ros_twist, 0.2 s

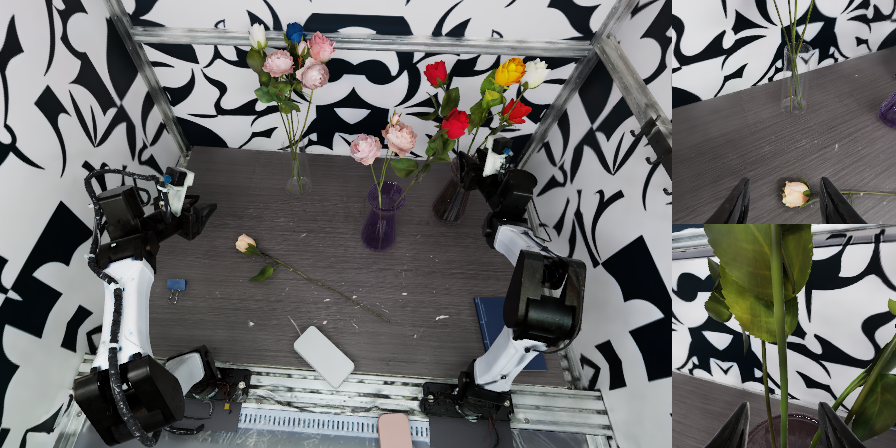R 539 -307 257, 95 32 -2, 32 -95 -2, 46. L 337 325 263, 82 -39 -42, -43 -90 1, 46. Camera -121 -2 928, 54 3 -84, 6 -100 1

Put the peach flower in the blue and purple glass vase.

right_twist: {linear: {x: -0.054, y: -0.019, z: 0.016}, angular: {x: 0.00, y: 0.04, z: 0.04}}
right_gripper: {position: 0.046}
left_twist: {linear: {x: 0.000, y: 0.000, z: 0.000}, angular: {x: 0.00, y: 0.00, z: 0.00}}
left_gripper: {position: 0.046}
